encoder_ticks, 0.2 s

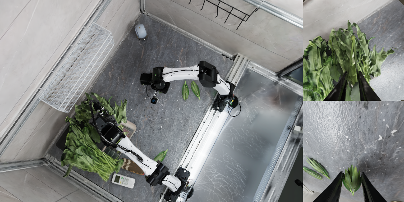R joints 25 127 102 -73 1 -73, 359 -139 57, -11 -6 -99, 98 13 -12, 43. L joints -10 122 128 -65 4 22, 516 203 232, 49 -16 -86, -51 -85 -14, 26. Camera 235 199 1312, 11 -19 -98, -86 -50 0
2334,3488,3213,1216,2056,1223,43,1939,3441,3509,1312,2094,2299,26

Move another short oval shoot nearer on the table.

2426,3477,3257,1235,2055,1064,40,2003,3535,3643,1307,2156,2390,23
